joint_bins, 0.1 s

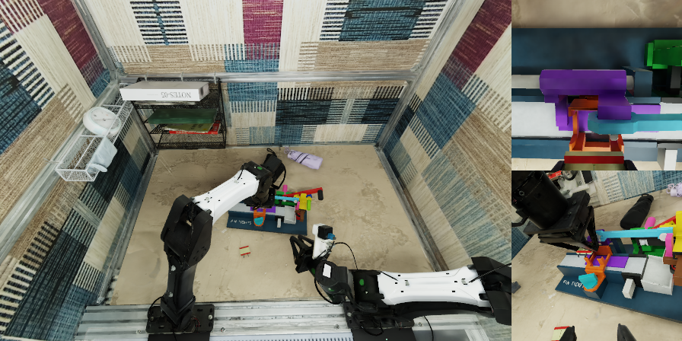R joints 79 58 19 16 51 43, 181 -57 168, 87 43 -26, 30 -86 -42, 29. L joints -40 113 96 -60 -9 -31, 347 52 111, 24 -2 -97, -12 -99 -1, 35. Camera -109 69 863, 63 0 -78, -2 -100 -1

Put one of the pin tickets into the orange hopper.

128 128 128 128 128 128 83 128 129 127 129 128 128 92
